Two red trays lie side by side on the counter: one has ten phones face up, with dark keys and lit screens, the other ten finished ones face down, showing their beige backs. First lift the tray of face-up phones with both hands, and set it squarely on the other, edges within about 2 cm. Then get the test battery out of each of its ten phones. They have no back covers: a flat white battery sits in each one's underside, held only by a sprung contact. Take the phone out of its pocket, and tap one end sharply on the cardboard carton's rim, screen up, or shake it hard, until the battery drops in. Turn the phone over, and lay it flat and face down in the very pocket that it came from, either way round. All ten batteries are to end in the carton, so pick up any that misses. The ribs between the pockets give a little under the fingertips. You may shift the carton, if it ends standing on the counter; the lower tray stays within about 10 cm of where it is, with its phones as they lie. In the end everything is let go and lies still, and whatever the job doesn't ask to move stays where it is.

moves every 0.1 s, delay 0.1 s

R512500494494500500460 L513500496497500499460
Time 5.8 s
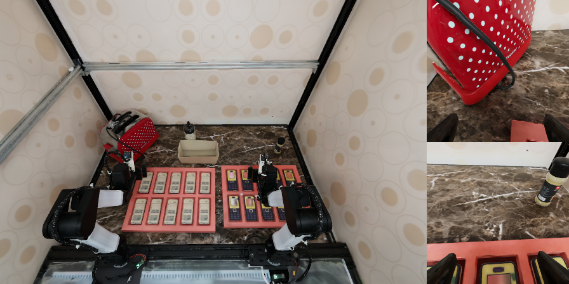C550 R567703379504543590600492499094 L400697379482538591598509515094

R524499489489500501460 L526501491495501499460
R533496485485499501460 L536500488493500498460
R533492486484498501476 L536497487493499498476
R529496484481495501486 L532498486492496498486
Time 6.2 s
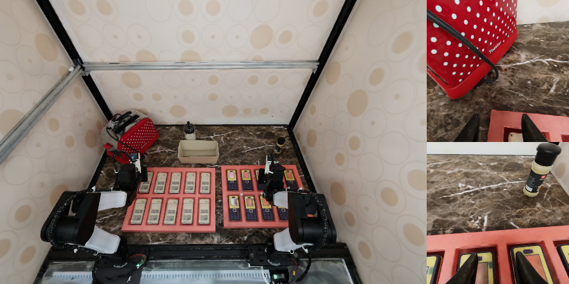C550 R576703376507551585600492496039 L410698377487544589599510510040

R527503480479494502500 L530498486492495498500
R526505476478494502500 L529497486492495498500
R525504476478494502500 L528497486492495498500
R525501476479493503500 L528497486492494498500
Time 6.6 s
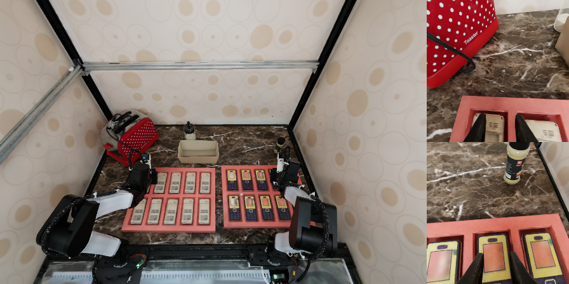C550 R589702372507566574600493497031 L423699373490552585599509507032

R526499477479494503500 L529498485492494498500
R526501476478494503500 L530498485491494498500
R524505475477494504500 L529499484491494499500
R524506474477494504500 L528501484491494499500
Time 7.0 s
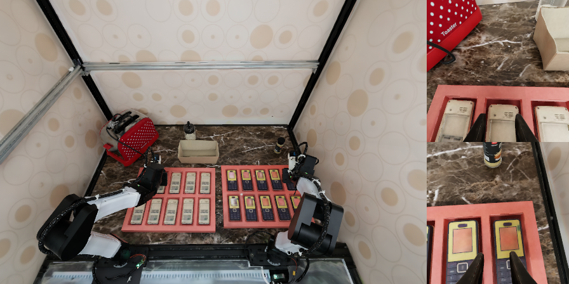C550 R601699367507579561600493499031 L436698370492558581600507505032

R525504473478494504500 L528504483490495500500
R526503473478494504500 L527506483489495500500
R526501473478495504500 L528504484490495500500
R515502479483495504500 L528503483490495500500
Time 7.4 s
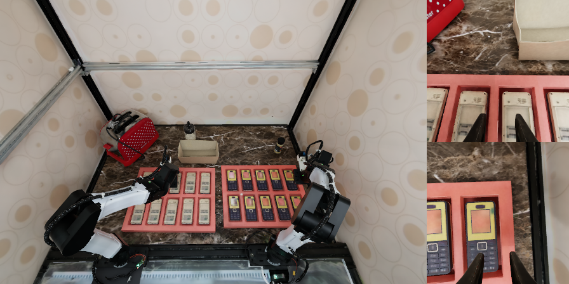C550 R612700363504589545600495501031 L449698366494566575600505504032

R503503483488496503500 L528503483490495501500
R495503487492497503500 L528503483490495501500
R495502491495498502500 L528503483490495502500
R497500495497498501500 L527503482490496502500
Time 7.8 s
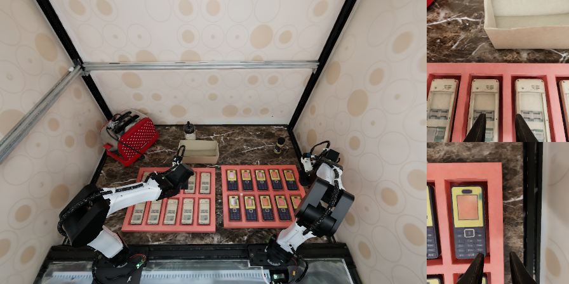C550 R616700359501593535600497504031 L461698363496573569600503503032

R498499497 L527503482490496502500
R499499498 L528503482490496501500
L529504481490497501500
L530504480489498501500
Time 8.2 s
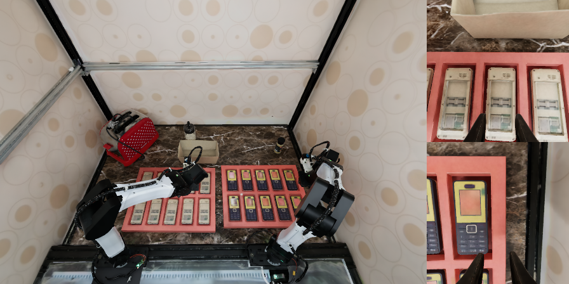C550 R615701358500594534600498505031 L474698359496578563600502503032

L530505480489498501500
L530504480488498501500
L530505479488498502500
L529505479488498502500
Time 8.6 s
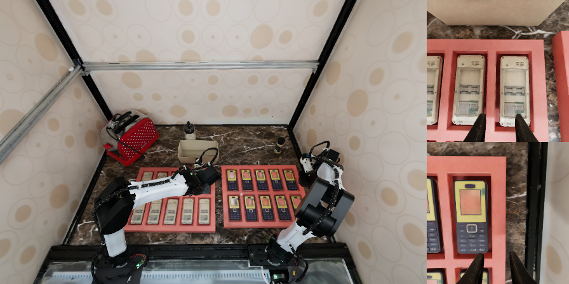C550 R615700358500594533600498506031 L486698356499583556600500502032

L529506478488498502500
L528506478488498503500
L528505478488499503500
L515505482491499503500
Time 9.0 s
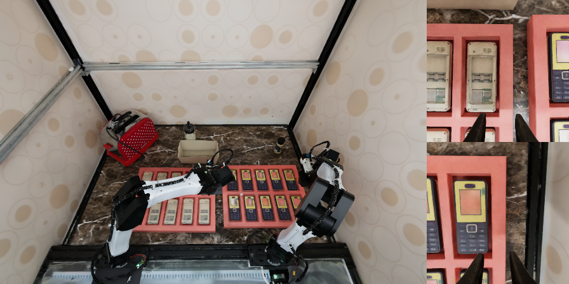C550 R615700358500594533600498506031 L500698352501588548600498501032

L511506483491499504500
L510505485492498504500
L515505486492498504500
L508506487494499504500
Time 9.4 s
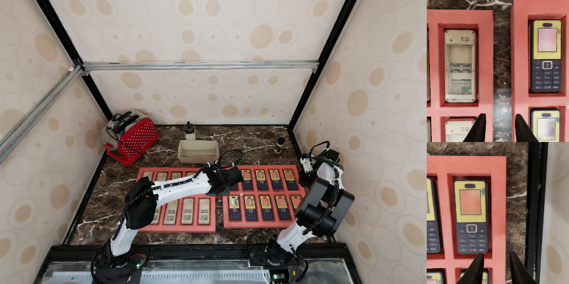C550 R615700358500594533600498506031 L507698349503591542600496501032

L504506486494499505500
L501505488494499505500
L504504490495499504500
L503505490495499504500
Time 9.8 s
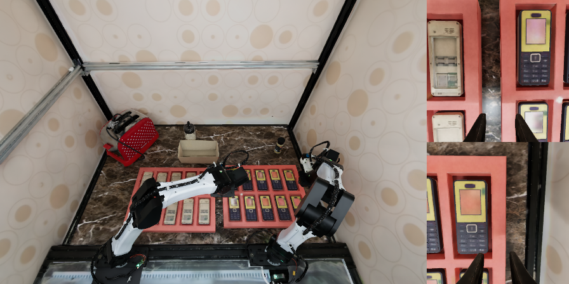C550 R615700358500594533600498506031 L512699347503592539600496501032

L502506490496499504500
L502506491496499504500
L502506491496499504500
L501505491496499504500
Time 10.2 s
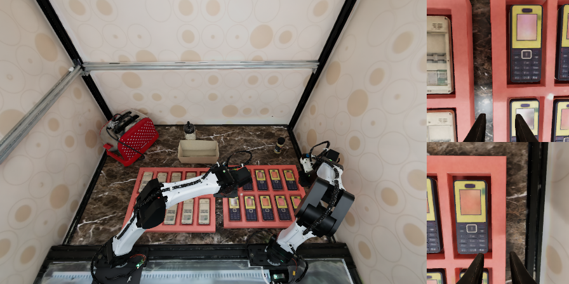C550 R615700358500594533600498506031 L515699346504593537600495501032

L498505492497499504500
L495505493497499505500
L494505494498499505500
L495505495498499504500
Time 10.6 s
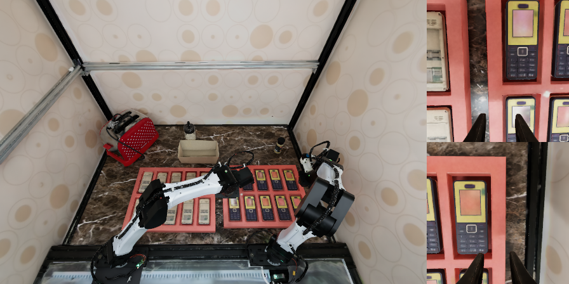C550 R615700358500594533600498506031 L516699346504594535600495501032

L495505495498499504500
L496505496498499504500
L497503497
L498501498
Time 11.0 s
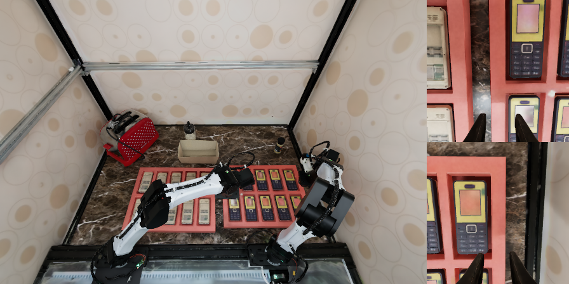C550 R615700358500594533600498506031 L515700345501594534600498502032

L498499499
hold
hold
hold
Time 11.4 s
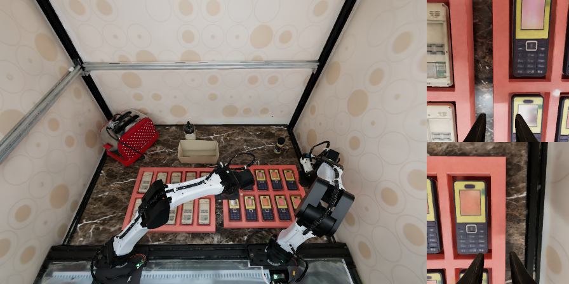C550 R615700358500594533600498505031 L515700344499594533600500502032

hold
R502506498500500501500 L501505499
R503512496 L500510498
R503515495500500502500 L500513496
R500514495 L499512497
R498514494500500503500 L501508498501500498500
R496514495500499503500 L502507499502500497500
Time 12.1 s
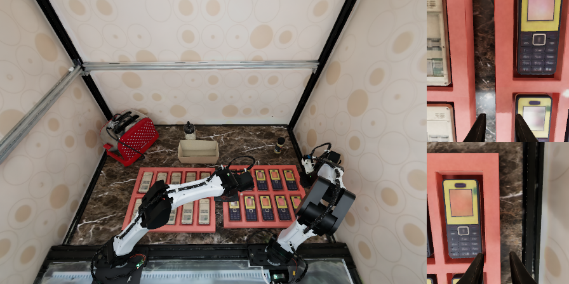C550 R617703358501594534600497504031 L514704343498595532600502502032

R496515494500499504500 L501506499502499497500
R496515494499499504500 L502503499502499497500
R496515493499499504500 L503500499502499497500
R495514494500499504500 L502500500502500497500
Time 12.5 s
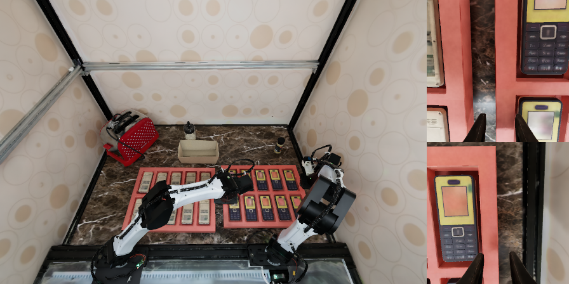C550 R618705357501594534600498503031 L514708342498595532600502502032

R494511494500498503500 L500499500502500498500
R493509495500498503500 L500498501
R493507496500498503500 L501494502502500497500
R493506496500499503500 L501494501502500497500
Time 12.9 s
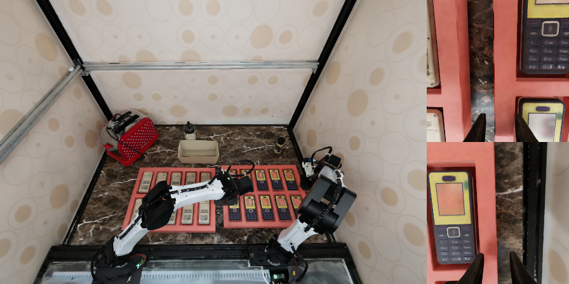C550 R619707357500594534600499504031 L514709342498595532600501502032

R493506496499499503500 L500494501
R493507495499499503500 L500493501
R494506496499499503500 L501491501
R495504497 L501490502
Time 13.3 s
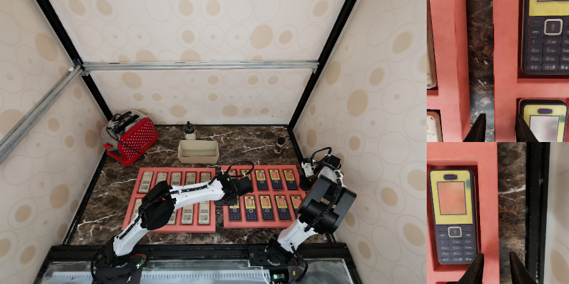C550 R618708357499594534600500504031 L514710342498595532600501502032

R498501499 L500492501
L500497501
hold
L499503501
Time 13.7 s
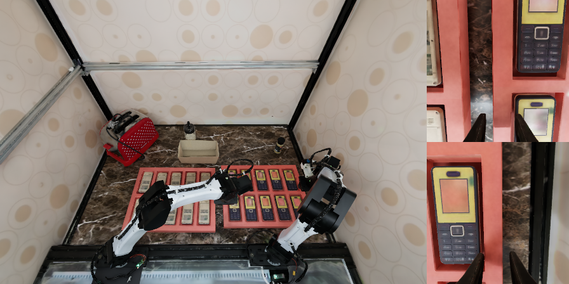C550 R617709356497594534600501505031 L514707342501594533600498502032

L499503501
L499503500
L499503500
L499503500
L499503500
L499503500
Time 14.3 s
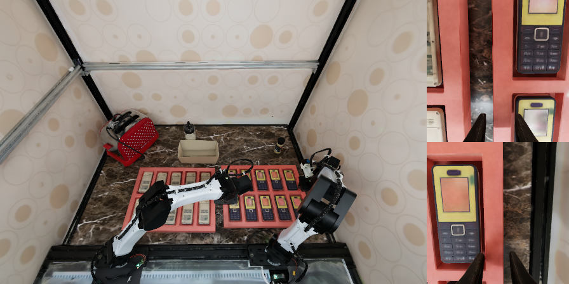C550 R617709356497594533600502505031 L514707342501594534600498502032

L499503500
L500503500
R502500500 L500502500
L500502500
L500502500
L500502500
L501502500
L501502500
L501502500
L502501500
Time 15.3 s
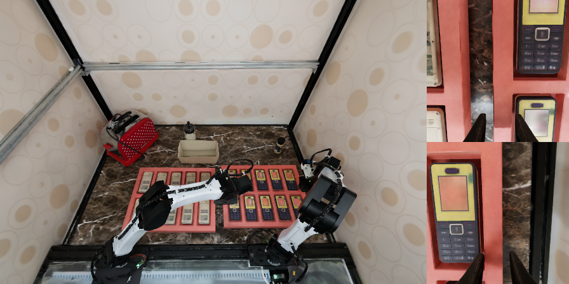C550 R617709356497594533600502505031 L514707342501594534600498502032

hold
L502499501
hold
hold
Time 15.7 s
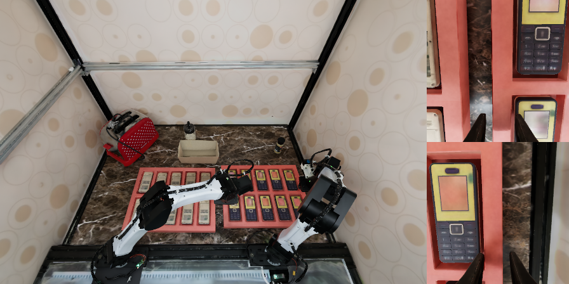C550 R617709356497594533600502505031 L514708342501594534600499502032

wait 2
R500502500 L499504499500500501500
R499505500499500501500 L499507499499500502500
R499508499 L498510499
R498509499498500502500 L497512499499500503500
R498509499498500502500 L497511499499500503500
